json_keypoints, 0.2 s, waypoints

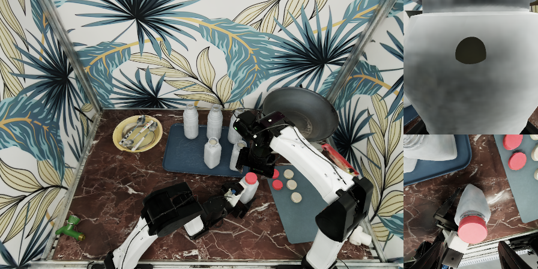R 276 -122 195, 0 0 -100, -31 -95 0, 66. L 272 -122 51, 60 -79 -13, -80 -61 0, 79. Camera -97 51 884, 61 -1 -79, 0 -100 1
{"right": {"points": [276.1, -121.9, 315.3, 289.1, -80.8, 195.4, 262.2, -162.2, 195.2]}, "left": {"points": [200.4, -26.9, 66.1, 233.0, -151.5, 50.4, 311.9, -91.6, 50.9]}}

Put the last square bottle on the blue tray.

{"right": {"points": [276.0, -122.1, 315.4, 289.1, -80.9, 195.4, 262.1, -162.5, 195.3]}, "left": {"points": [201.0, -26.8, 66.6, 233.6, -151.6, 50.4, 313.0, -91.0, 51.1]}}
